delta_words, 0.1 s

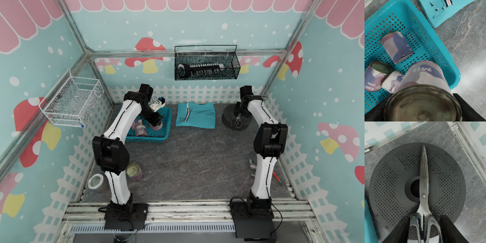R 392 747 662, 23 87 44, 88 1 -47, 37. L -153 673 537, 17 94 28, 78 5 -63, 74. Camera 881, 1 79 62, 100 -1 0

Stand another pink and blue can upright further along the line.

R right 0 open 1 L right 11 up 47 near 47 tipnear 2 ccw 1 tipleft 1 close 41
